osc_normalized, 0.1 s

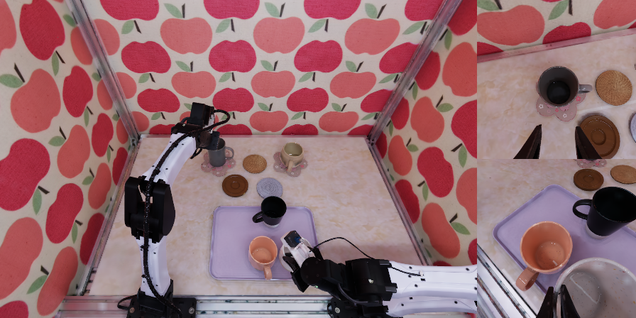R 113 -65 147, 55 51 -66, 67 -75 -1, 8. L 529 185 205, 64 -13 -76, -20 -98 0, 34. Camera -128 77 882, 64 0 -77, 0 -100 0

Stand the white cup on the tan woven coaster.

[0.037, -0.018, 0.068, 0.008, 0.000, -0.005, 1.00, -0.078, -0.018, 0.015, 0.009, 0.019, -0.012, 0.26]
